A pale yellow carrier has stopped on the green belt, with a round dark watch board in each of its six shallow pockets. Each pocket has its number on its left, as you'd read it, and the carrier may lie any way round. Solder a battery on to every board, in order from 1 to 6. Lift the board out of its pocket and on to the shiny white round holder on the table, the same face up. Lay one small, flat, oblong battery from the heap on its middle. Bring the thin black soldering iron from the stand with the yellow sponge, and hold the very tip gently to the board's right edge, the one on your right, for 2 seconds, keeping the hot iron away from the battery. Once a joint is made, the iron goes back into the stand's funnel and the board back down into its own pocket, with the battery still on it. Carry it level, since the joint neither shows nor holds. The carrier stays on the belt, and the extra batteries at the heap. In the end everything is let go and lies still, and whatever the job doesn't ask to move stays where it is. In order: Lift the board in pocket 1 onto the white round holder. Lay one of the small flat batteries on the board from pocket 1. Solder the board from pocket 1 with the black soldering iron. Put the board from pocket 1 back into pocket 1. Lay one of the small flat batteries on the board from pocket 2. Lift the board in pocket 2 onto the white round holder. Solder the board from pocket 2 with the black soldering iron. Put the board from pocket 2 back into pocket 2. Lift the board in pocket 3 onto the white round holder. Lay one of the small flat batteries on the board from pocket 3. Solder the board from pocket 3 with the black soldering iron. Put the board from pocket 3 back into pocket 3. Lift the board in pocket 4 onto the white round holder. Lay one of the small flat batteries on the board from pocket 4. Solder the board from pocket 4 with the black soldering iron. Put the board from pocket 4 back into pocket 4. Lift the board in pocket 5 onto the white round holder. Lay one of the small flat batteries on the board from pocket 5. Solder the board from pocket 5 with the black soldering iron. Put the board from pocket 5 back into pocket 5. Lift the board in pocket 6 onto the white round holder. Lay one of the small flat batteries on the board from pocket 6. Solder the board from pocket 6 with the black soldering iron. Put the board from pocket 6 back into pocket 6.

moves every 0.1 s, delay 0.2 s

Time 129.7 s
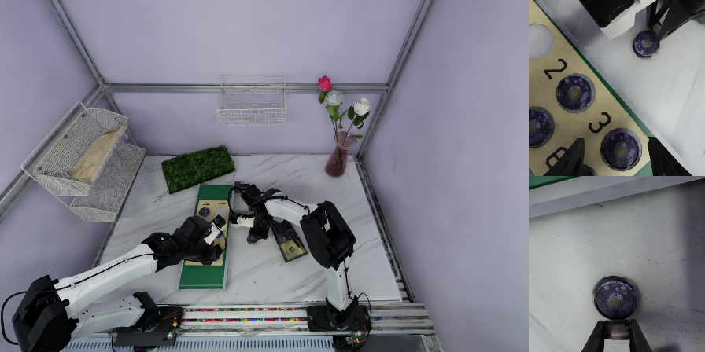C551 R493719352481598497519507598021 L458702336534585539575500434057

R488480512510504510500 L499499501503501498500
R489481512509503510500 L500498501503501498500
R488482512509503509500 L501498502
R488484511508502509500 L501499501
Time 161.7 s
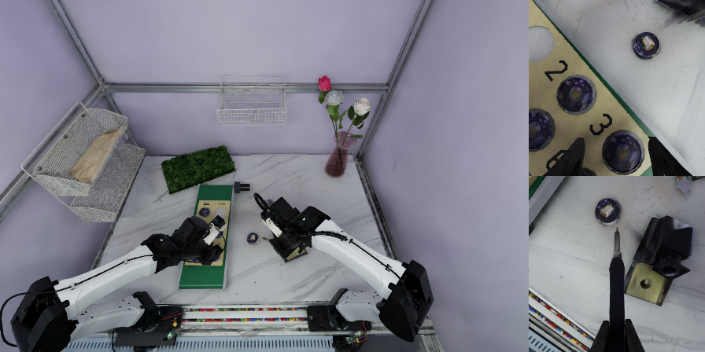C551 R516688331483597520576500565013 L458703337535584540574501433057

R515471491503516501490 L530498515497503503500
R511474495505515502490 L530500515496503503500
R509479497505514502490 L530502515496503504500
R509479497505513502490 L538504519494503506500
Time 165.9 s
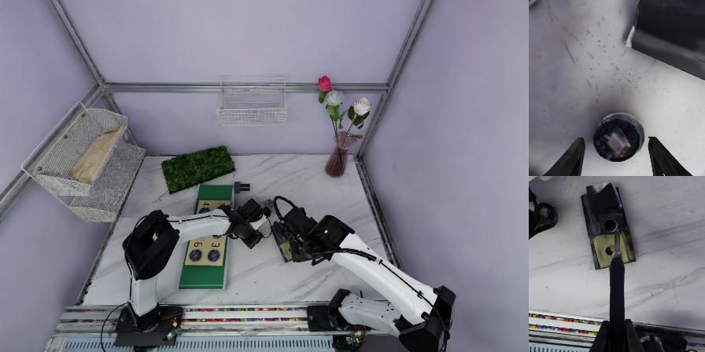C551 R532683324500596529599496516013 L490721353523595521566500425057

R494504500497498502490 L498504502
R494502499498499502490 L499501502
R495502499 L499500502
R496501499 L499499502
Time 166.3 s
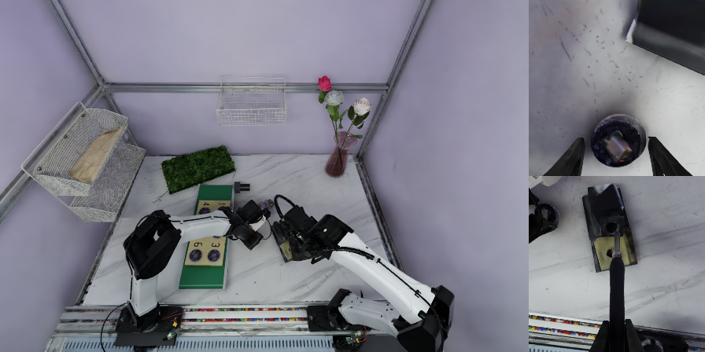C551 R531684325499596529598496517013 L490722353524595521566500425057

R496501498
R497501498
R498501498
hold
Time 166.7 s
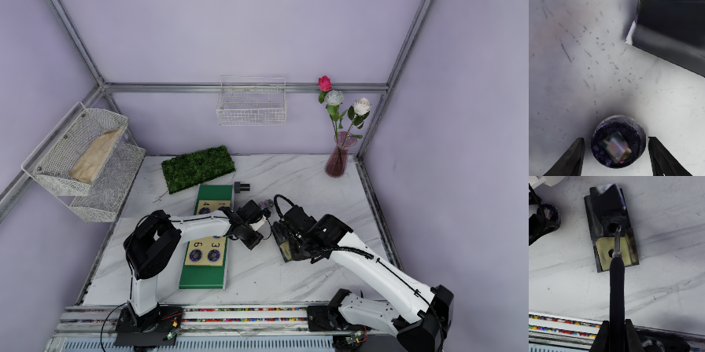C551 R531684325498596528598497517013 L490722353524595521566500425057

hold
hold
hold
L499500501500500500479
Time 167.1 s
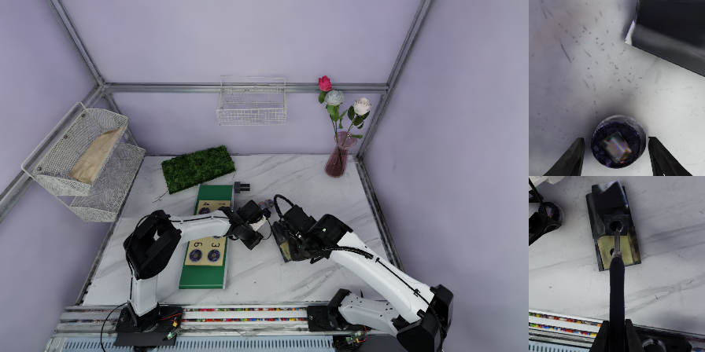C551 R530684325497596527598498518013 L490722353524595521566500425057

L499500500500500500480
L500500500500500500489
L500500500500500500494
L500499501501500500494
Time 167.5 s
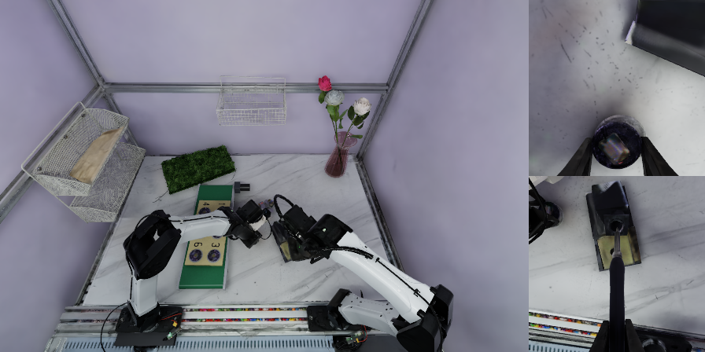C551 R530684325497596527598498518013 L490723353524595521566500425043

L500499501501500500494
L500499501501500500504
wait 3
R499502503 L501490501501500499500
R498503506500499501490 L501481502502500498500
R497505508 L500467503502499497500
R496507509 L498452504503499497500
R496506507 L499452505503498497500
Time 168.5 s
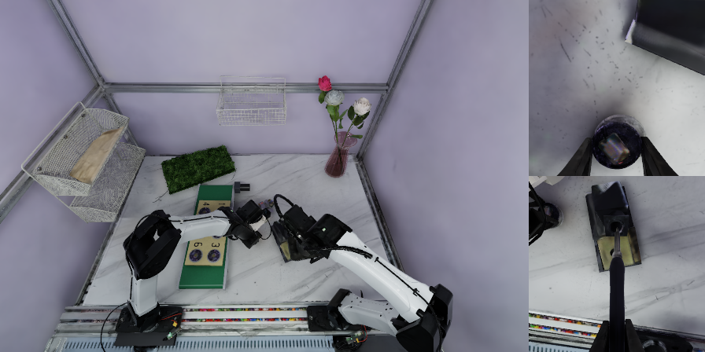C551 R530685326497596527599498517013 L490722353524595521566500425043

R496506507 L491453512503496497500
R496506508 L480460516502493498500
R496506509501498500490 L468466519500490500500
R496506508 L465466522500489500500
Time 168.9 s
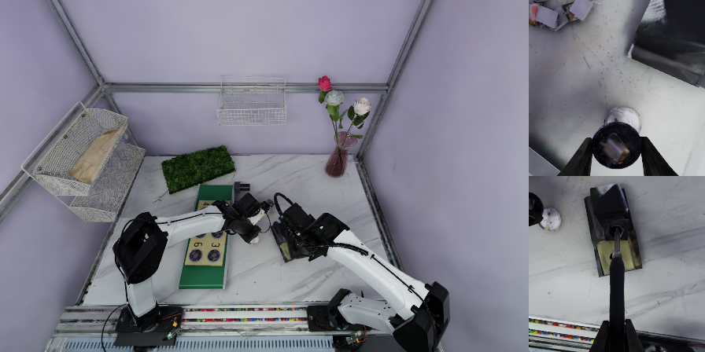C551 R530687328497596527599499517013 L488712355526593524567500426043

R497506508 L468465521501489499500
R497505508 L467469522501489499500
R497506508 L466473522501488499500
R497505508 L467477522501489499500
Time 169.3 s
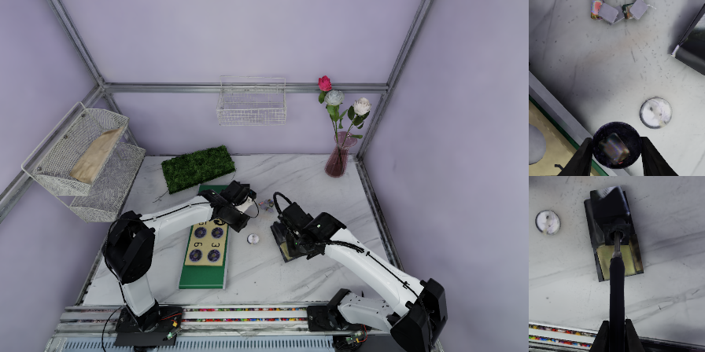C551 R529689330497596527599498517013 L477706363522594526576500435043

R497506508 L467479522502489499500
R497507509501498501490 L467479522502489499500
R497505508 L477479517503492498500
R497505508 L481482516503493498500
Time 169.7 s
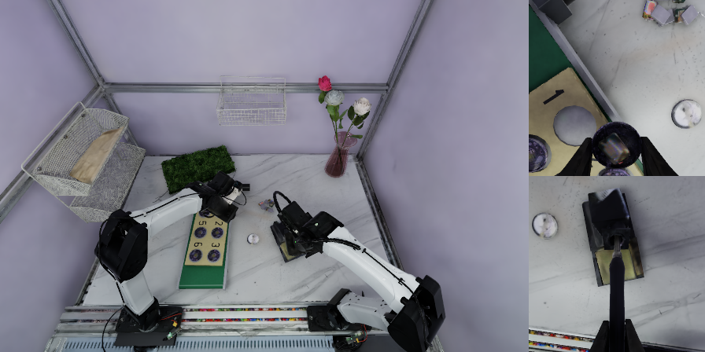C551 R529691331497596527599498517013 L465704370518594528584500446043

R496505509 L484486514503494498500
R496507510 L489494512502495499500
R496506510 L493501510502496499500
R497505508 L499506507
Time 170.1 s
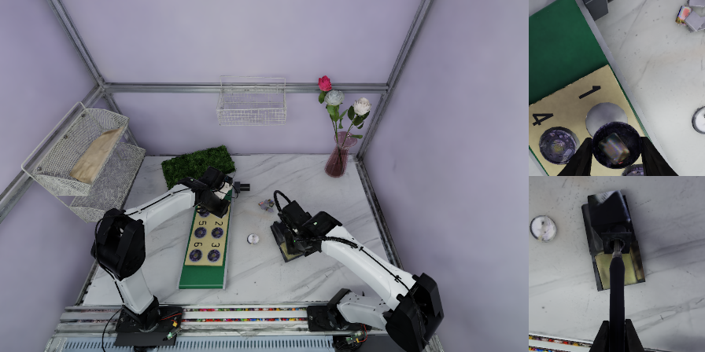C551 R529693333497596527599499517013 L458703374516594529588500453043

R497503507 L501509505
R497504506 L500512502499499500500
R497504506 L500512503
R497505506 L500513503
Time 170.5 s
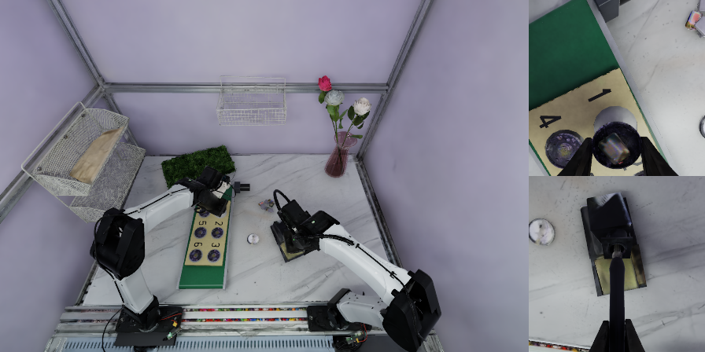C551 R528695335497596527599499517013 L456705376516594531589500454043

R498505506 L500513501
R499506505 L500511501498499501500
R499508504 L500509501
R499506503 L500507502
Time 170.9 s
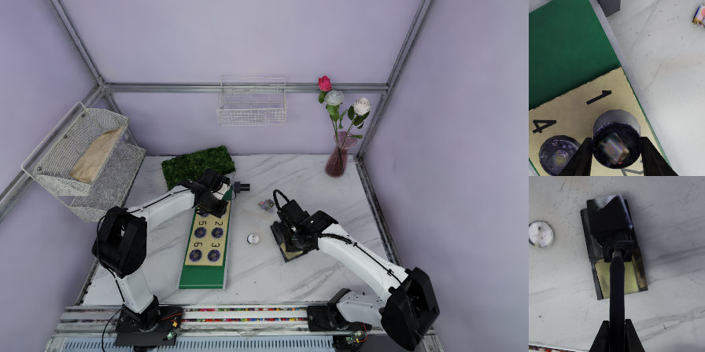C551 R528696336496596528599499517013 L456708376515594530589500454043

R499503502 L501504502
R499502501 L500503502
L500503501
L500503501
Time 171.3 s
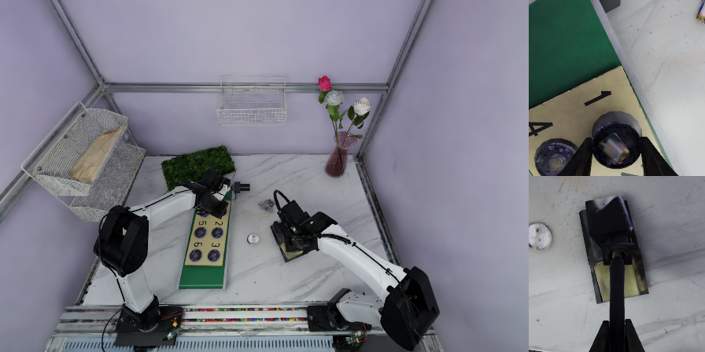C551 R528697336496596529599499517013 L456709376515594530589500454043

L500503501
L500503501
hold
hold
L500498501
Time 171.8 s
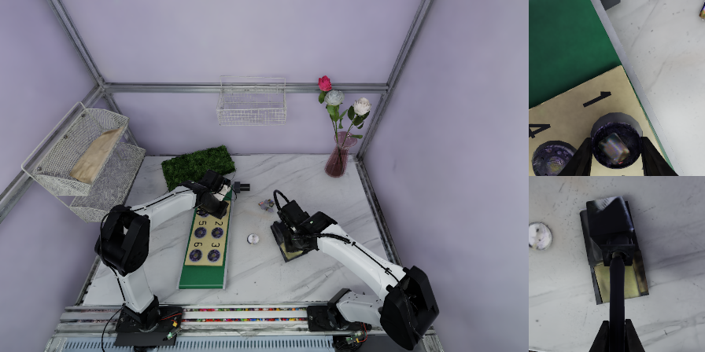C551 R528698337496596529598499518013 L456710376515595529589500454042

L500498501
L501498501
L501498501
R500500500500500500529 L501500501
R500500500500500500529 L501502501499500500500
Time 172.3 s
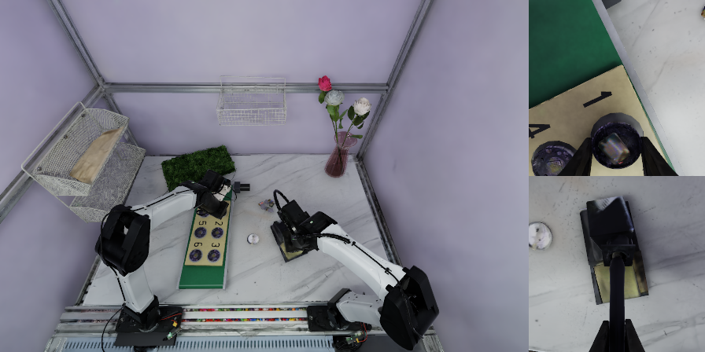C551 R528698337496596529598499518013 L456710376514595529589500455042

R500500500500500499523
hold
L501499501500500500515
L501497501500500500515
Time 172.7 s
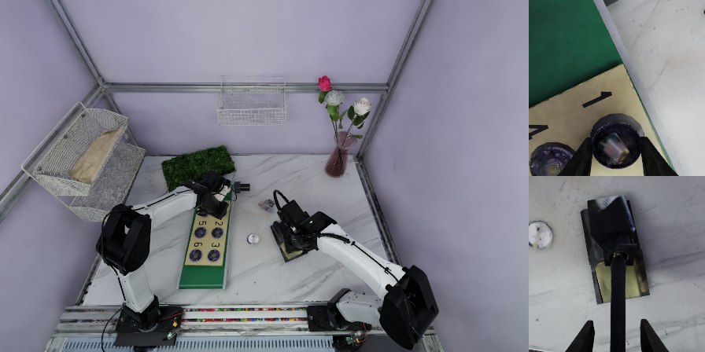C551 R528698337496596528598499519041 L456711376514595528589500455042

R501498501 L501498501500500500511
R501499501
R501499501 L499501498
R501499501 L499502497
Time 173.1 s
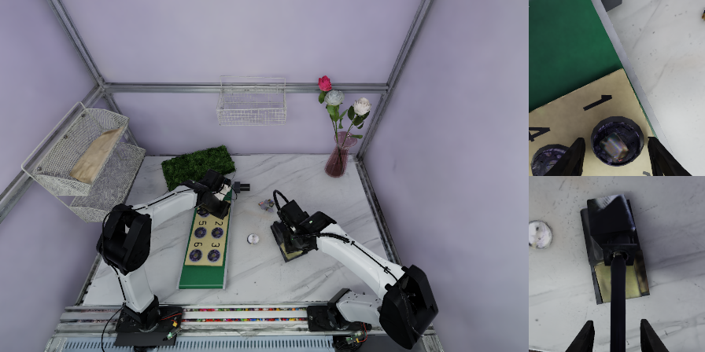C551 R528698337496596528598499519041 L456710377514595529589500455057

R501492501 L499502498
R501486500501501501500 L499501498
R500471501
R499458502502500502500
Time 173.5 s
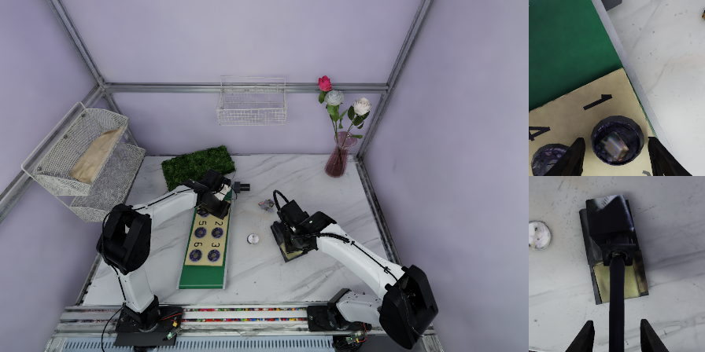C551 R528698337496596528598498519041 L456710377514595529589500455057

R499462502
R498469505 L501488501502500499500
R497476508498499499500 L501477501504500498500
R490486520498498499500 L501462500506501497500
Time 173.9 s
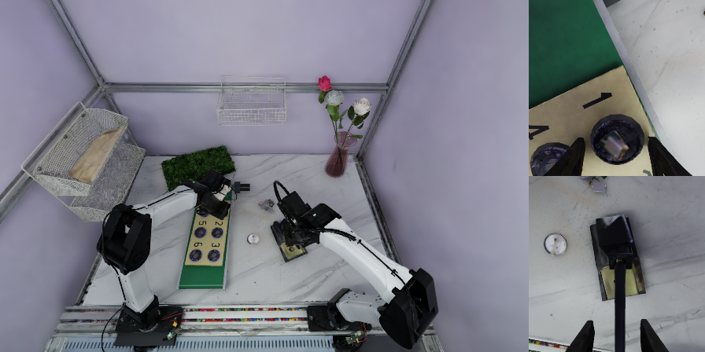C551 R527687339494595531598500518041 L456711376514595528589500455057

R484497530499496499500 L501449498507501496500
R487505524499496499500 L501449497508501496500
R484509528500496501500 L501461490506502497500
R480508533502496503500 L501478481503503498500
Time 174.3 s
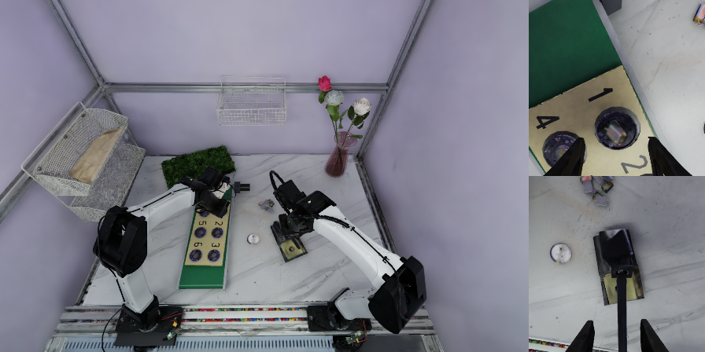C551 R524685345496596529598498519041 L456704376515594530589500455057

R475509540503495504500 L500489475501504499500
R479506532503496504500 L501494477500504500500
R479507531503495504486 L501496472501505500500
R478507534503495505486 L502497469501505499500
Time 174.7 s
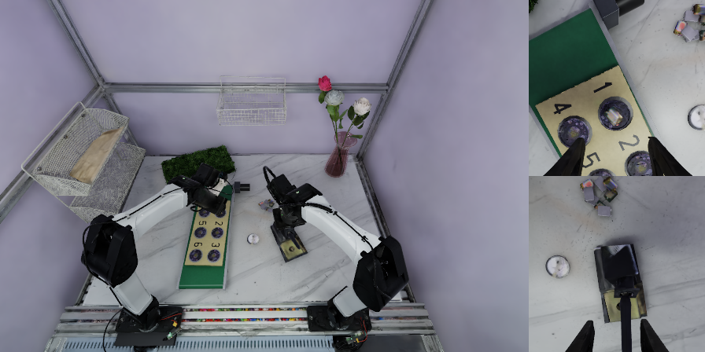C551 R520690354498596527598496522041 L456697373517593533589500454057

R474511540503495504492 L501499462502506499500
R479508532502496504500 L503495474503505498500
R479509531502496504500 L503496480503504498500
R479508533502496504500 L503497483503504498500
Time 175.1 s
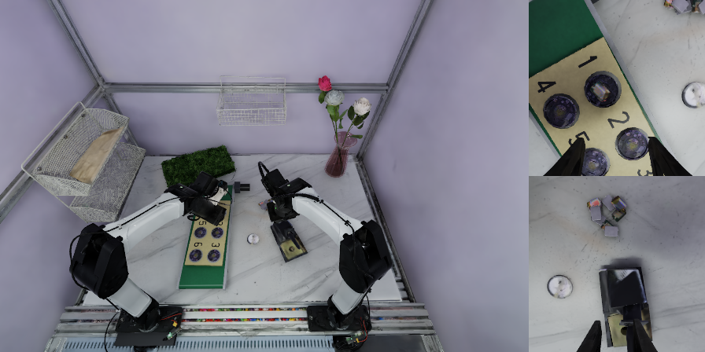C551 R515695363497596527597496525027 L455698363517594531587500450057

R475512540502495504500 L503501477502504498500
R480511531502496504500 L503499482503503498500
R481513529502496504500 L503502489503503498500
R480512530502496504500 L503508494503502498500
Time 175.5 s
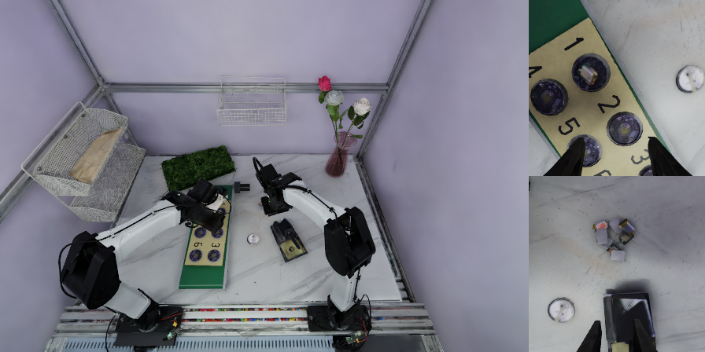C551 R510700372496596527596496527027 L455699357518594529585500447057

R476515539502495504500 L503515494502502499500
R481512530501496503500 L503511495
R483514526500496503500 L504509498502501499500
R484513523500496503500 L504509501502501499500
